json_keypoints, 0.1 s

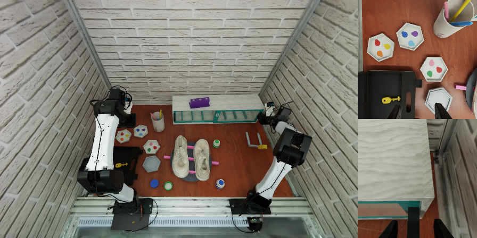R 532 -516 102, 81 2 -59, 2 -100 0, 39. L 332 318 280, 40 0 -92, 1 -100 0, 38. Camera -117 65 879, 63 0 -78, 0 -100 0
{"right": {"points": [434.7, -517.9, 172.3, 531.0, -486.2, 101.7, 532.5, -544.9, 101.7]}, "left": {"points": [283.6, 317.6, 390.0, 331.8, 289.2, 280.0, 331.3, 346.9, 280.1]}}

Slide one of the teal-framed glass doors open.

{"right": {"points": [433.8, -495.0, 171.7, 530.3, -472.4, 101.1, 531.3, -512.6, 101.0]}, "left": {"points": [283.4, 317.6, 389.9, 331.6, 289.3, 279.9, 331.1, 346.8, 280.0]}}
